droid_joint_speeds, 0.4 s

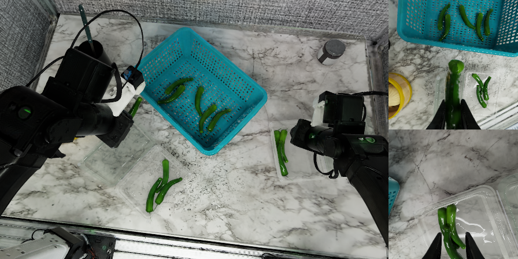R joints 3 92 62 -38 -5 17, 365 -268 91, 38 10 -92, -17 -97 -18, 28. L joints -22 87 90 -72 3 9, 307 173 228, 31 -19 -93, -51 -86 0, 18. Camera 148 -3 756, 28 3 -96, 11 -99 0

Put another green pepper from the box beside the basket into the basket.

[0.05, 0.23, 0.03, -0.01, 0.01, 0.01, 0.77, -0.11, 0.74, 0.41, 0.46, -0.01, -0.03, 0.83]
